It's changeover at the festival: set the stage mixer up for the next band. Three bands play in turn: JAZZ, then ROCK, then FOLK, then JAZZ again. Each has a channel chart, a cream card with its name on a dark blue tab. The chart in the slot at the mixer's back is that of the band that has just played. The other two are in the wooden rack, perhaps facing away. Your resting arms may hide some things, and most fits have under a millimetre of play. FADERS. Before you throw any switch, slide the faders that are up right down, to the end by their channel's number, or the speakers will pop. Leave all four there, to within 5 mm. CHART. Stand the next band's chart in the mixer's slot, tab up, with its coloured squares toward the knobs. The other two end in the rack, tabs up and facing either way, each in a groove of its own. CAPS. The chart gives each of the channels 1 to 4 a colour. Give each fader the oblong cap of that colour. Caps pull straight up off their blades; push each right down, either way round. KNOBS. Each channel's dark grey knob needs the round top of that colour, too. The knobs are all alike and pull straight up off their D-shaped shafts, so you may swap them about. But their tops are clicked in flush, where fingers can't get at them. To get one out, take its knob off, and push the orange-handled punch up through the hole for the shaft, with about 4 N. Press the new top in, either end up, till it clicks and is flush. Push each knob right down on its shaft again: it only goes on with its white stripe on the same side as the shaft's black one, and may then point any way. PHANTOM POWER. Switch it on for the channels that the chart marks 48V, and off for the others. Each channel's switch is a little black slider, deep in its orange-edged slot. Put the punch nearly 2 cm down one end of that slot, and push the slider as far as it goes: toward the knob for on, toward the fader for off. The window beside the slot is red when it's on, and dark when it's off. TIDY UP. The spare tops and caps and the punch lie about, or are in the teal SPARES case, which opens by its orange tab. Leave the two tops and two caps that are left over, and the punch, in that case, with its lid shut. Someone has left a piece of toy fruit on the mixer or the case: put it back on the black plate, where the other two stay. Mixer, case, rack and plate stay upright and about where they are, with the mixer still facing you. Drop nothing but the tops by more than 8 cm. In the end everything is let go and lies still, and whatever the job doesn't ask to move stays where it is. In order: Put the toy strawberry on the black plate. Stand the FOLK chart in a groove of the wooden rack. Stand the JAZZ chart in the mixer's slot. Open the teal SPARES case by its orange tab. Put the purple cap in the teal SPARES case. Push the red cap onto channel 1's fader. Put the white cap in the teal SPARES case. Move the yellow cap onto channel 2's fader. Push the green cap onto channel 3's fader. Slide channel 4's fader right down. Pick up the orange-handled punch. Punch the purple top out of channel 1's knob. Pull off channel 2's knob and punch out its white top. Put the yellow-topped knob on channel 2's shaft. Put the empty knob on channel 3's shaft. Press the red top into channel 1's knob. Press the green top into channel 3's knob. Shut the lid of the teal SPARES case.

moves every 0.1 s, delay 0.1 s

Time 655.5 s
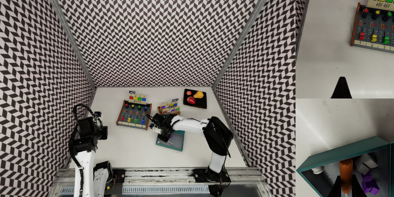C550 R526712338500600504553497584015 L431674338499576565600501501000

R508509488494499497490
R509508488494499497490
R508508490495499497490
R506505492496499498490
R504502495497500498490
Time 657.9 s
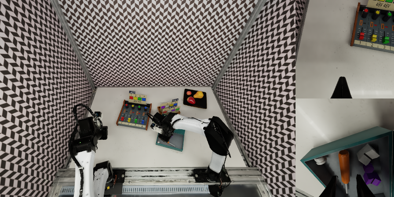C550 R528705338500600501561499579031 L431674338499576565600501501000

R528453539513554502500
R532454545515559502500
R532455549516560504500
R532455550518560506500
R531461547518553505500
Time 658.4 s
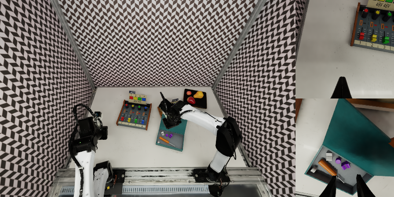C550 R537689356501599517597495522031 L431674338499576565600501501000

R529466544518546505500
R522476533515535503500
R516485525512527503500
R509491516509518502500
R505493511507511501500
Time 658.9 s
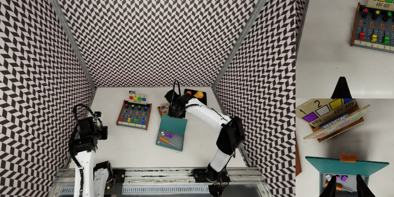C550 R545682366507596528598498481031 L431674338499576565600501501000

R503493510506507500500
R502494509505504500500
R502494508505503500500
R502494508505503500500
R502495507504503500500
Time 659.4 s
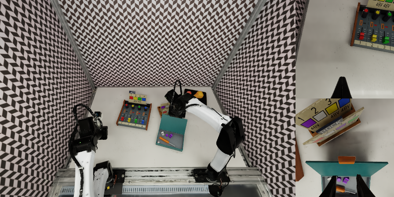C550 R545682367508595529597499476031 L431674338499576565600501501000

R501495505503502500500
R501496503
R500498501
hold
hold
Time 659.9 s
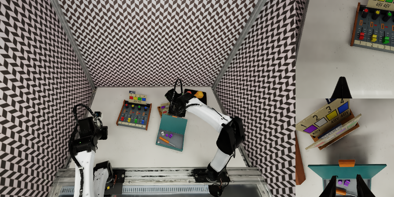C550 R546681369509594532596500473031 L431674338499576565600501501000

hold
R501505502500499500523
R502510504500500500523
R503516506500499500512
R503521504
R503523502498498498500
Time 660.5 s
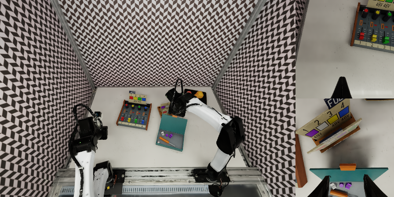C550 R546682371508594534596502472053 L431674338499576565600501501000

R502521502497498498500
R501520502497498498500
R502521501497498498500
R502523499496498498500
R502524499496497497500
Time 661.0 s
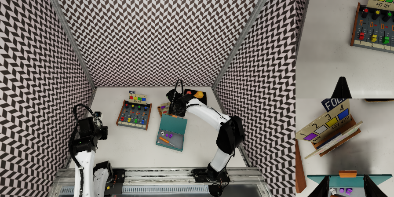C550 R547684373508593536596503471053 L431674338499576565600501501000

R501523499496497498500
R501521498496497498500
R501519497495497498500
R500517496495497498500
R500517496495498498500
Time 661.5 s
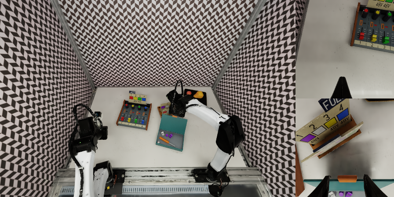C550 R547686374508593536596503472053 L431674338499576565600501501000

R500516495495498498500
R500515495495498498500
R500514495496498498500
R500509496497498499500
R499505497
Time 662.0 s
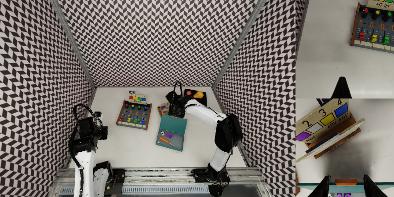C550 R548690373510594533596499473053 L431674338499576565600501501000

R498501499
hold
hold
hold
R500500499500500500476
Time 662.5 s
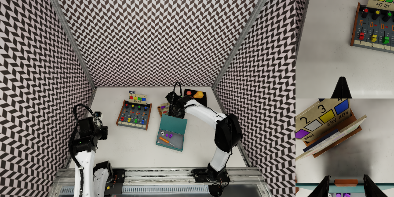C550 R547690373509594533596500474053 L431674338499576565600501501000

R500500499500500500476
R500500500500500500488
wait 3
R499496495500500500506
R498492491
R496484480502501500500
R493475468
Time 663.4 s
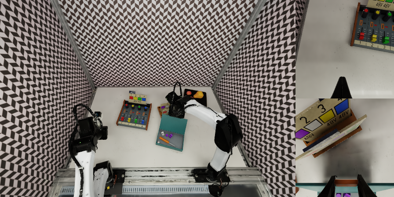C550 R547690373509594533596500474034 L431674338499576565600501501000

R489471457503501500500
R488471449502502501500
R491479456
R490487454499503502500
R490492453499503502500
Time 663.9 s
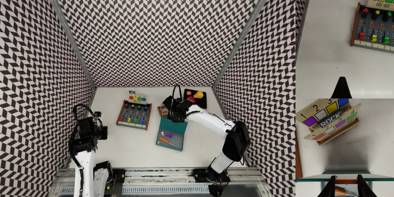C550 R544682362512591540596499474034 L431674338499576565600501501000

R491494456499503502500
R489500452498503503500
R489506451498503503500
R491507457497503503500
R490514456496502503500
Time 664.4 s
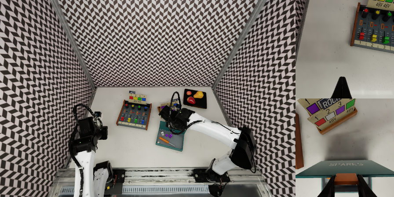C550 R540680346513588545596499474034 L431674338499576565600501501000

R490520456496503503500
R491520460496502503500
R491527461495502502500
R492531464496503502500
R494530469496503502500
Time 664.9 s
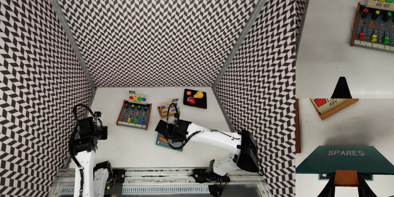C550 R536685335513587547597499476034 L431674338499576565600501501000

R493536472497504503500
R492538476498505503500
R494535481499505502500
R496535487500506502500
R498529493501506502500
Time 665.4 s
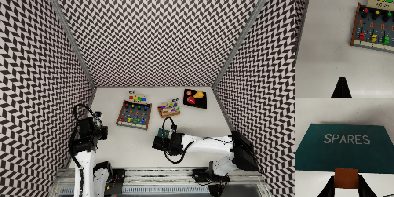C550 R533698323512588546598498478034 L431674338499576565600501501000

R499527495502505501500
R500520498502505501500
R500516501503504501500
R501513503503503501500
R501512503503503501500
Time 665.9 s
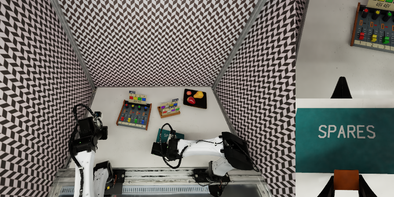C550 R533707321512588545597499476034 L431674338499576565600501501000

R501511503503503500500
R501509504504503500500
R501506504504503500500
R502506504504503500500
R501506505504502500500
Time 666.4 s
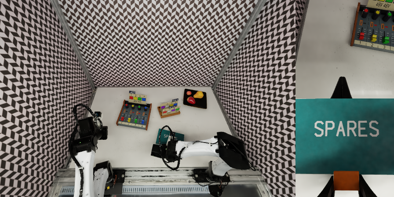C550 R532710320512589545597499475034 L431674338499576565600501501000

R502505505504502500500
R502503505504502500500
R502500505504502500500
R502499505504502500500
R502498505504502499500
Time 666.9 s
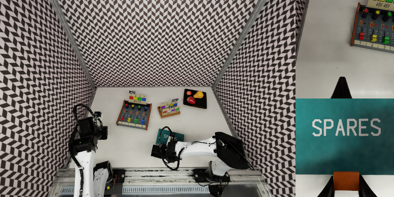C550 R532712320512588545597500475034 L431674338499576565600501501000

R502498505504502499500
R502498505504502499500
R502498505504502499500
R501498504503501499500
R501498504
R501498504
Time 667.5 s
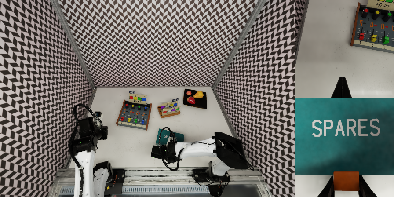C550 R532712320512588546597500474034 L431674338499576565600501501000

R501498504
R501498504502501500521
R501498504502501500521
R501499502501500500512
hold
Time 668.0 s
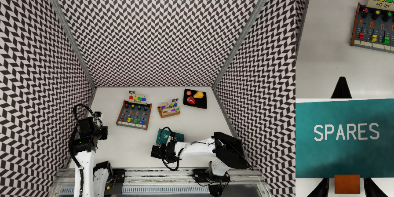C550 R533712322513586549596501473054 L431674338499576565600501501000

R501500498
R501500498
R500493493
R499485489
R498478485
R494471483
R493475487
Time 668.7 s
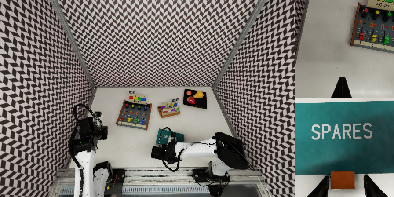C550 R533709319514586549596499473054 L431674338499576565600501501000

R497483492
R500490495
R498492496
R496492496
R495492496
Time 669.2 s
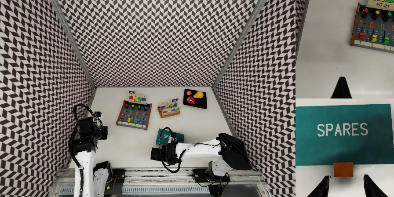C550 R533706318515586549596499473054 L431674338499576565600501501000

R495493497
R496495497
R498498498
R499501498
R499501499
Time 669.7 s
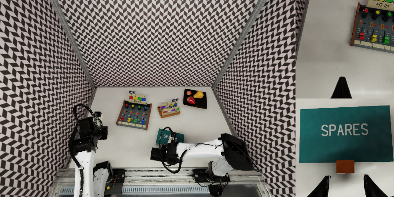C550 R532704318513586549596501473054 L431674338499576565600501501000

R499501499
hold
hold
hold
hold
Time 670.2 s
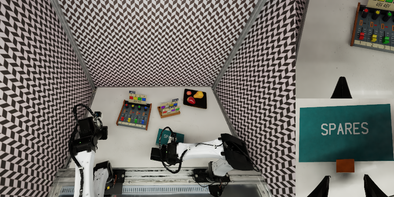C550 R532704317513587548596501473054 L431674338499576565600501501000

R504497501498498499500
R508493503496496497500
R524483507492492497500
R539476512488489496500
R558471516487485497500
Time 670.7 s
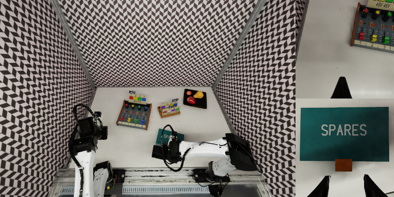C550 R535699320509589544597502476054 L431674338499576565600501501000

R571475516486481496500
R576481512490477496500
R573483511493473498500
R567484510500471499500
R562483512506471499500
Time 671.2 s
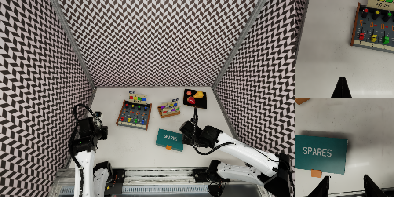C550 R566684329499592539599507487054 L431674338499576565600501501000

R560484515513476496500
R561483519517482493500
R554485521518488492500
R546484524519492492500
R527490522516489493500
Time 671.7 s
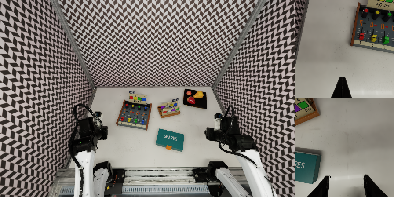C550 R595675334503583556599504489054 L431674338499576565600501501000

R515491520513487493500
R503494516510487495500
R499496514507490496500
R497499511506493498500
R499500509505496499500
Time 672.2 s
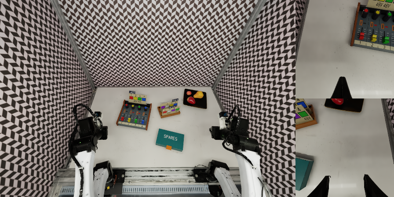C550 R599673336502578562600499497054 L431674338499576565600501501000

R499500509504497500500
R499501509504497500500
R500500508503498500500
R501501505
R501499503
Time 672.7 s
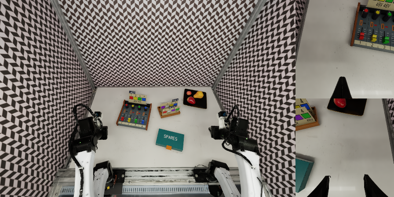C550 R598673338501576565600499500054 L431674338499576565600501501000

hold
hold
hold
hold
hold
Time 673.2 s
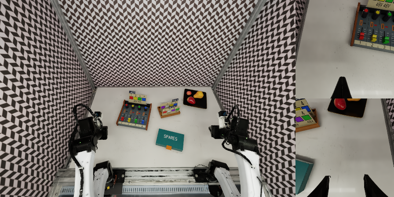C550 R599673339501575566600499500054 L431674338499576565600501501000

hold
hold
hold
hold
hold
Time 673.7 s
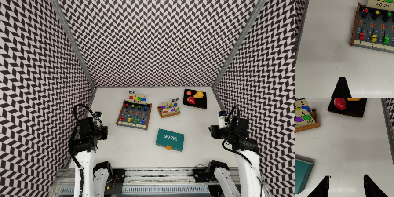C550 R599673339501575566600499500054 L431674338499576565600501501000

hold
hold
hold
hold
hold
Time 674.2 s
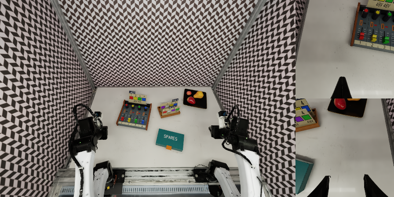C550 R599673339501576565600499500054 L431674338499576565600501501000

done
